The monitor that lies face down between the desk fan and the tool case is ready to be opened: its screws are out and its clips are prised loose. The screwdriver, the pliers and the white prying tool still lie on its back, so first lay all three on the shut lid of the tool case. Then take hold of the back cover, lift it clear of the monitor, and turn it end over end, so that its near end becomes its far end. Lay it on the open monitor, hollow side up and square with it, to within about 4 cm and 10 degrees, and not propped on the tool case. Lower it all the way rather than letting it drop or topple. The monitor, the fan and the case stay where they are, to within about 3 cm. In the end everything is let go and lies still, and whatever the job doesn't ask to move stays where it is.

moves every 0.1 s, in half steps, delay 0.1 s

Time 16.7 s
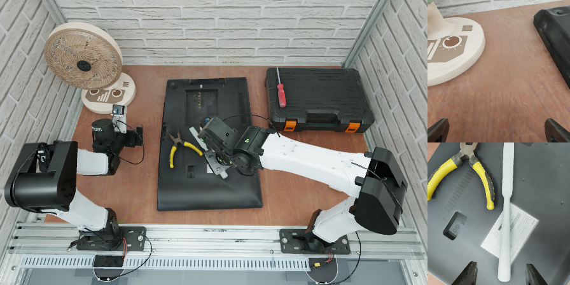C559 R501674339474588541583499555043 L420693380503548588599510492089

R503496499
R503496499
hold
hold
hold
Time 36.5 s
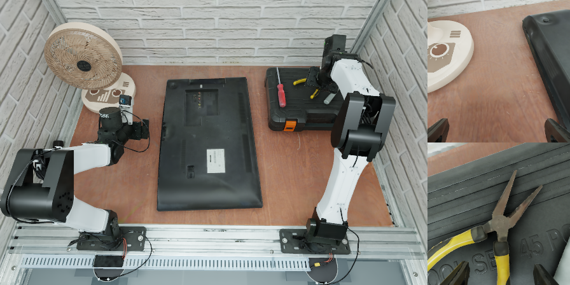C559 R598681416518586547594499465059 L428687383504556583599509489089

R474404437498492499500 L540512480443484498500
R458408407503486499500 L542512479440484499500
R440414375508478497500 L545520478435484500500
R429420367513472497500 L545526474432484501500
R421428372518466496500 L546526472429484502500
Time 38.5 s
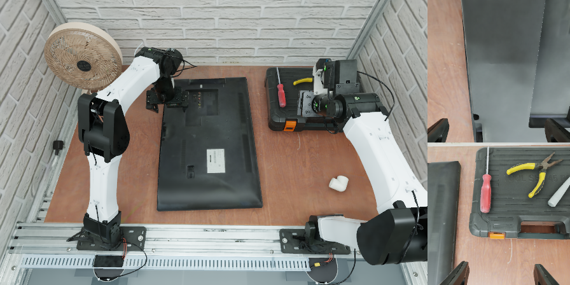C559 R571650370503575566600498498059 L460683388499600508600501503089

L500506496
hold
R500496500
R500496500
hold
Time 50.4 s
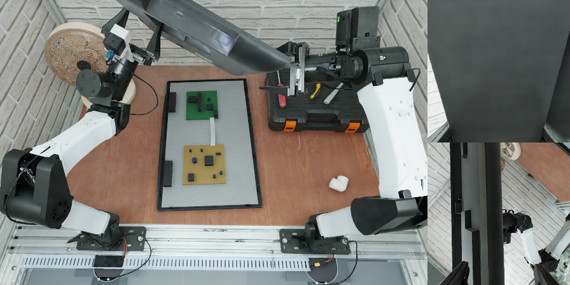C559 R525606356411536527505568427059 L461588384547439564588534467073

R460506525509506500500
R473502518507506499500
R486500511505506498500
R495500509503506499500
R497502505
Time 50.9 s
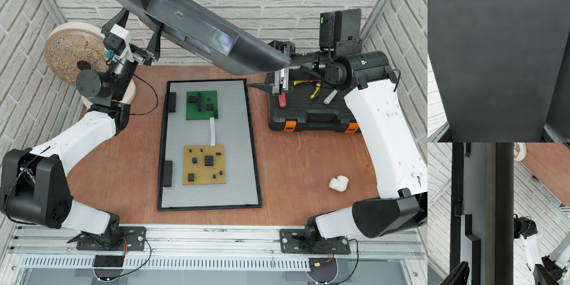C559 R519607360411535530504570429059 L461588384547439564588534467073

R497504501
R497504501
R498504499 L499496497
hold
R500498496
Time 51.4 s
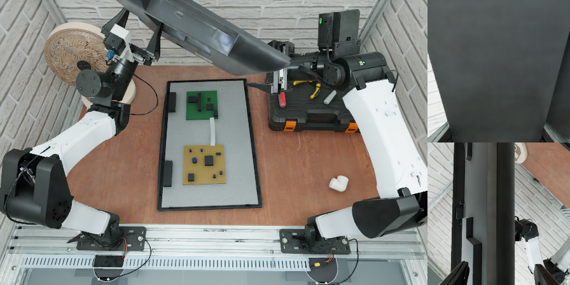C559 R519608361412535531503570429059 L461588385547439564588534467073

R500496496
R500496496
hold
hold
hold
R500500500500500500460
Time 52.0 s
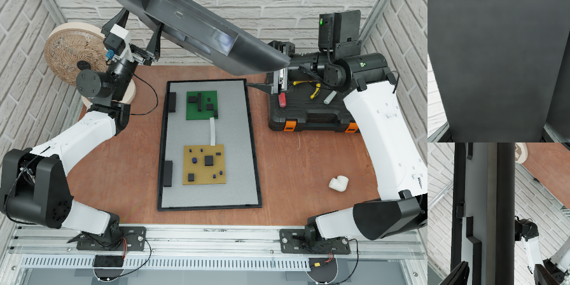C559 R519607360412535532503571429059 L461588384547439563588534467073

R500500500500500500460
R500500500500500500460
R500500500500500500479
R499500502502500501489
R502496505499502502490
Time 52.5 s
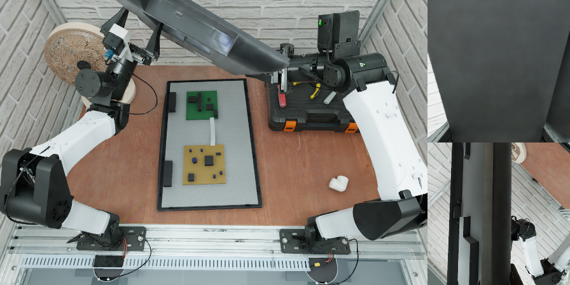C559 R519608359412536531504571430010 L461587384548439563588535467073

R502496505499502502490
R502494505
R500494504
R498494504
R498494504
R498494504
R500494504
R500494504
R500494504
R498494504
R498494504
R498494504
R501494503
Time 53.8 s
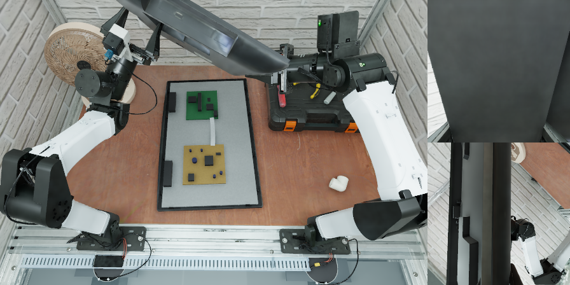C559 R519608359412536530505571430010 L461587384548439563588535467073

R501494503
R501496503
R501496503
R501496503
R501496503
R501496503
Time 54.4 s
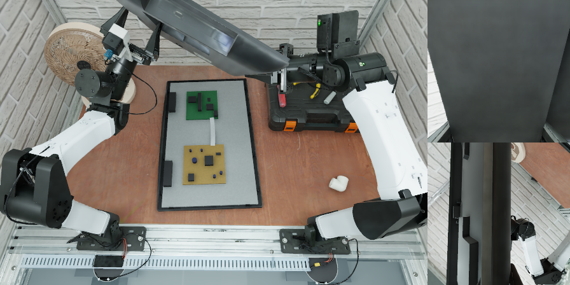C559 R519608359412536530504570429010 L460587384548439563588534467073

R501496503
R502496505
R502496505507502499490
R502496505507502499490
R502496505507502499490
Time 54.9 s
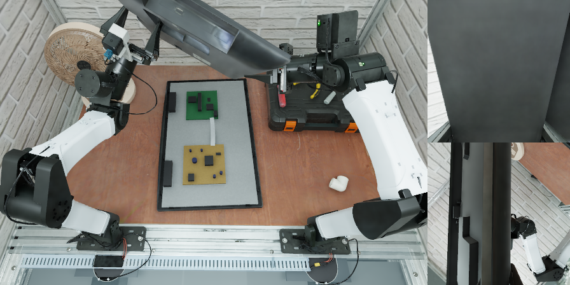C559 R518608359411536529504568427010 L460587384547438563588534467072

R503496504507500499490 L502502501499500502518
R503496504507500499490 L502502501499500502518
R503496504507500499490 L502504501499500502516
R498496495510494498491 L514522512495504511500
R491490482513486500491 L522540523487508516500
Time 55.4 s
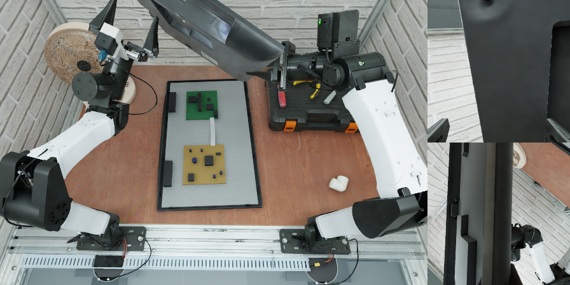C559 R520609362414538535499566425010 L458582381540431560592530473088

R486486475514482503491 L527546527485508517500
R488486476513482502491 L514566507485510517500
R488486476512484504491 L497582487486508515500
R488488483524482501491 L445582501484492510500
R488494492538482499491 L400552512489476503500
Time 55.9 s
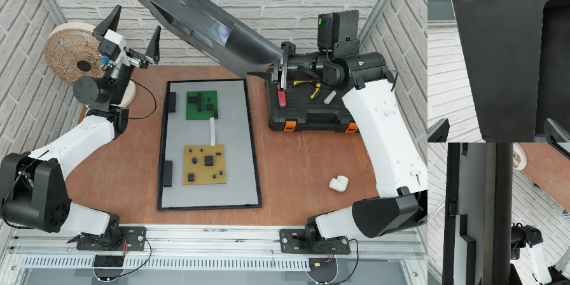C559 R520609362414537534502569428009 L457590382544437564590532470088

R493502501557482493491 L365522523492464498500
R495502509573484490491 L354524527491458495500
R502508514582488485491 L351530528486456493500
R504514518586490481491 L350538529480456490500
R509538518578494479491 L364540525479460489500
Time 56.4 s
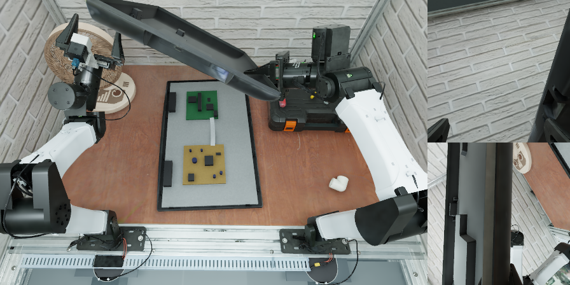C559 R519616363412533534514587452009 L428594387523440576595530495088

R512558520571500475491 L378542519480462487500
R516578522558506474491 L406540513481470488500
R520590522549510474491 L426540509481476488500
R522588523542512474491 L454534506486486493500
R521584520541514476491 L478528504489494495500
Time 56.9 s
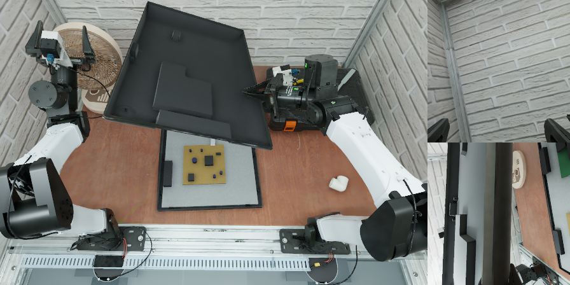C559 R520635364414533539529594485009 L407598389500446584596524516088

R520574517538514479491 L493522501492500498500
R520566514537514481491 L497520501492502498500
R519558512533512483491 L498520499494502499500
R517554511531512484491 L500518500494502499500
R515550510524512488491 L501514498
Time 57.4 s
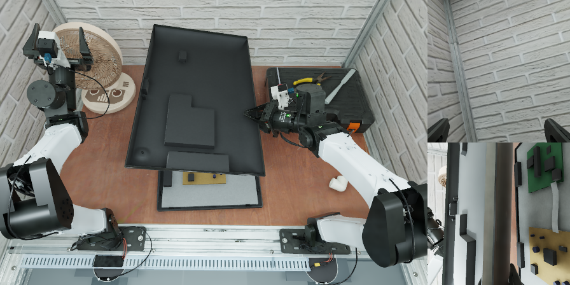C559 R523656362419538545542591499009 L404600390497448585596523517088

R516548508522512489491 L503506499
R515548505513512491491
R515550505506512492491
R513554500496512494491
R513562496488510494491
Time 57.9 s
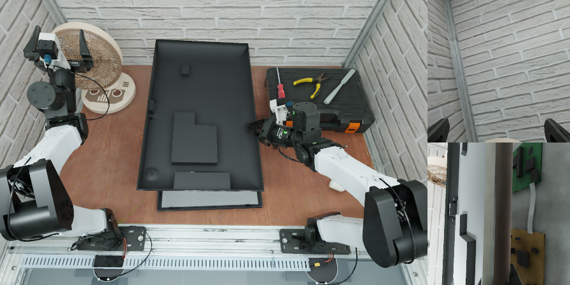C559 R525668360422540548549587507009 L404601390497449586596523517088

R511548501487512495491
R509534505487512498491
R508516511491512500491
R507508513493512501491
R507508513493512501491
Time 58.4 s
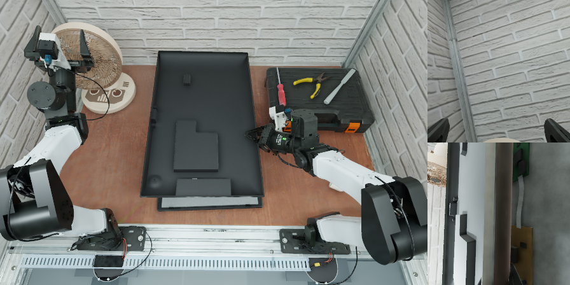C559 R525674358423543547551586505009 L404601390497449586596523517088

R507510513493512501491
R506510510493510501491
R505508507493508501491
R503506504496504500491
hold
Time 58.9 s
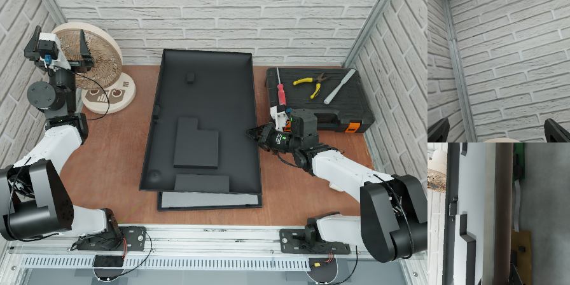C559 R526675359425544550551586501009 L404601390497449586596523517088

hold
hold
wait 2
R499524497501498498491
R500548496500496496491
R501572494499492493491
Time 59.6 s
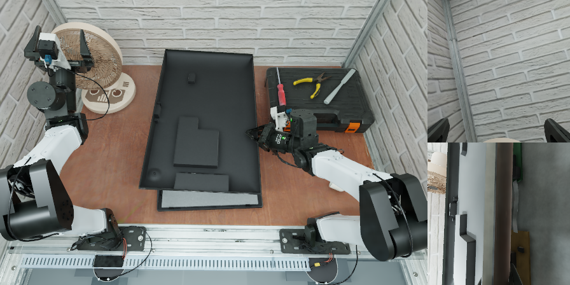C559 R526677359425544550551586500009 L404601390497449586596523517089

R500580491500490491491
R498568495506490492491
R498550499512492495491
R497526505514492498491
R497516505512494499491
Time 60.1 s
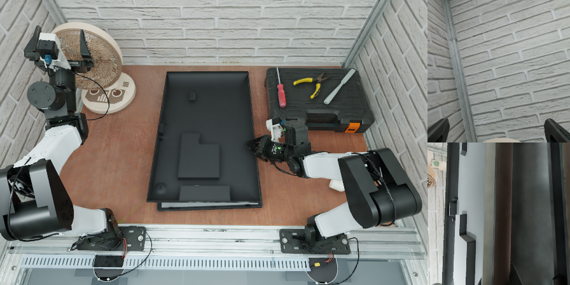C559 R527692358427551545556583498009 L404601390497449586596523517089

R497516501509496500491
R499520497506496501491
R500516496
R500510496
R499506493
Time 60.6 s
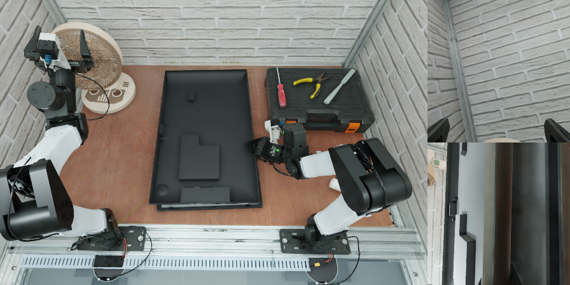C559 R526695359426548547556583503009 L404601390497449586596523517089

R499504493
R501504494
R500506491
R500506491
R499504493
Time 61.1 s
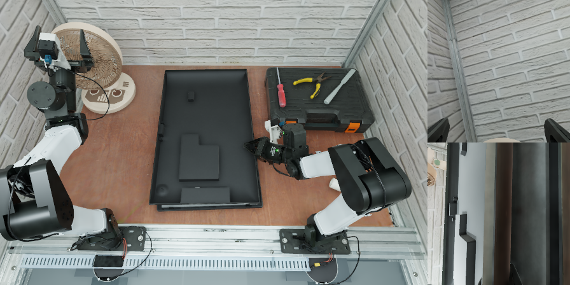C559 R526695359426548547556583503009 L404601390497449586596523517089

R499504493
R499504493
R498504495
R500504496
R500504496
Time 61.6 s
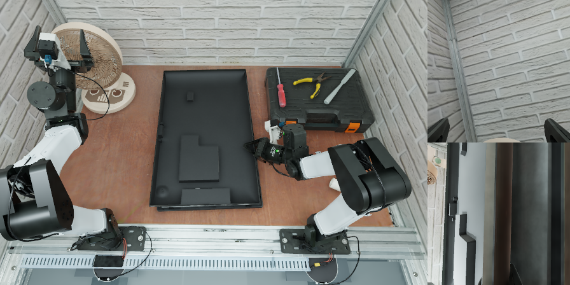C559 R526696358425548546556583504009 L404601390497449586596523517089

R502504496
R501504498
R501504498
R501504498
R501504498
R501504498
R501504498
R501504498
R501504498
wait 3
R500502500498502499527
R500502500498502499527
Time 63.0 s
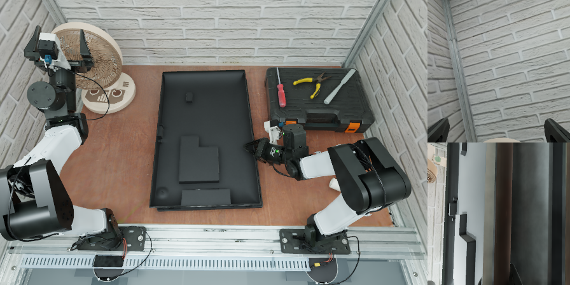C559 R526696358425548546555583504009 L404601390497449586596523517089

R503504499498502499521
R511516501492508494500
R513520500490508493500
R512522499490508493500
R533506488492508494500
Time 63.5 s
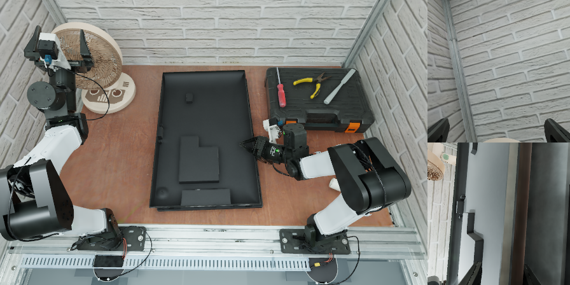C559 R525694358422544545553584508035 L404601390497449586596523517089

R550490476494506495500
R566466462497504496500
R568460445
R555464436490492497500
R545472433486490497500
